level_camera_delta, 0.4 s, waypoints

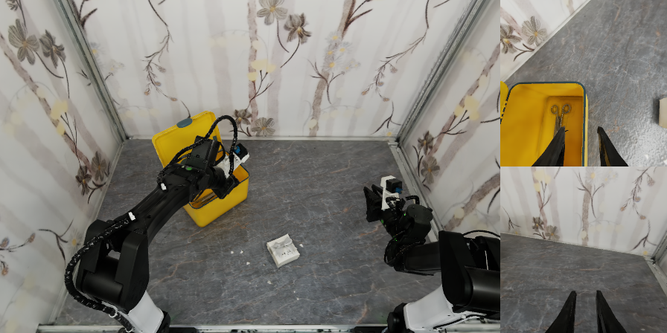R 379 733 524, -24 12 96, 97 -3 24, 23. L -45 701 537, 45 73 51, 65 12 -75, 35. Camera 879, 1 77 64, 100 -1 0

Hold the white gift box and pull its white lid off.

R500500500500500500499 L602549373495521494501
